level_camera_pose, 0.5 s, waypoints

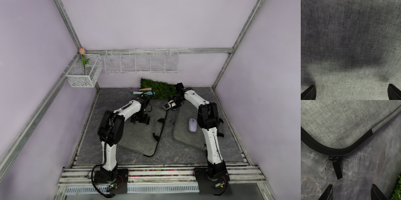R 167 836 622, -43 89 14, -49 -36 79, 45. L -71 820 450, 0 100 -1, 99 0 -15, 88. Camera 875, 0 77 64, 100 0 0
R542709405457589514451464579045 L482705362500600499599500485088

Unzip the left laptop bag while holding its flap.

R544696401459590512460470586046 L488696361498600498599501484088
